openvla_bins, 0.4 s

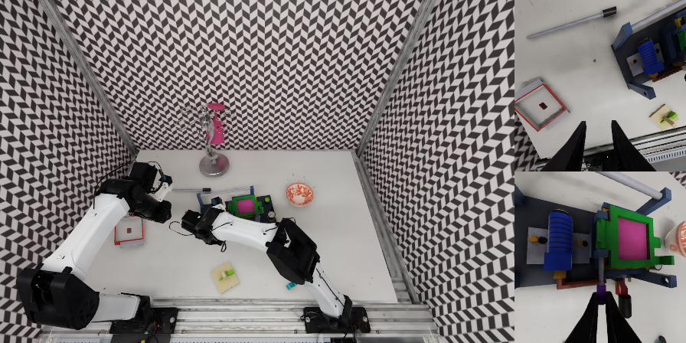R -92 208 867, 23 12 97, 92 -35 -17, 11. L -320 149 801, 7 42 90, 97 19 -17, 33. Camera 880, -1 -63 -77

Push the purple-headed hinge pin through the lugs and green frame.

126 122 133 127 129 129 2 128 128 128 128 128 128 95
